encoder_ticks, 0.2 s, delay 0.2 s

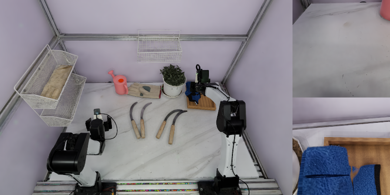R joints 3 129 104 -20 5 5, 604 -287 104, 70 -6 -71, -8 -100 0, 9. L joints -1 91 17 52 -16 1, 369 337 77, 90 24 -37, 22 -97 -11, 93. Camera -127 64 887, 63 -1 -78, -1 -100 1
2081,3512,3231,1816,2106,2110,9,2036,3084,2240,2639,1871,2056,93

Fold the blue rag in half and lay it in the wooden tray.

2011,3533,3188,1876,2071,2066,0,2036,3084,2240,2639,1871,2056,93
